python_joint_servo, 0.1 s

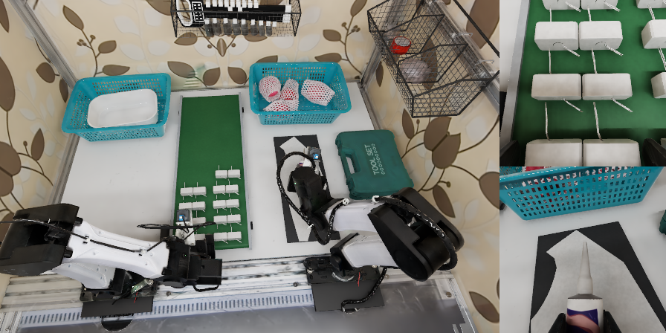R joints 30 73 9 33 33 24, 296 -236 73, 89 -11 -44, -17 -98 -10, 25. L joints -94 84 35 -46 -43 -95, 105 111 43, 68 1 -74, 0 -100 -1, 94. Camera -161 -40 851, 52 -3 -85, -7 -100 0
right.servo_j([0.528, 1.274, 0.166, 0.577, 0.580, 0.414])
right.gripper.move(0.025)
left.servo_j([-1.642, 1.468, 0.611, -0.805, -0.759, -1.666])
left.gripper.move(0.094)

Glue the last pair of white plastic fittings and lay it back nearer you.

right.servo_j([0.528, 1.273, 0.168, 0.568, 0.576, 0.413])
right.gripper.move(0.000)
left.servo_j([-1.642, 1.424, 0.602, -0.801, -0.755, -1.665])
